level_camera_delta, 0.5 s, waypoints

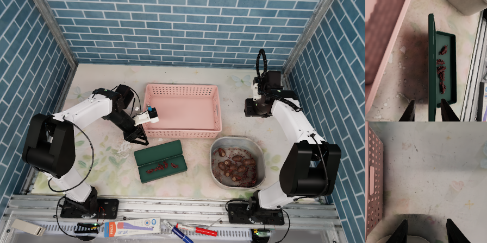R 300 730 509, -1 89 45, 100 0 1, 47. L -128 773 389, 56 80 -22, 28 -44 -86, 32. Camera 877, 2 85 53, 100 -2 0

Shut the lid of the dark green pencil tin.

R500500500500500500501 L502503495499501498501
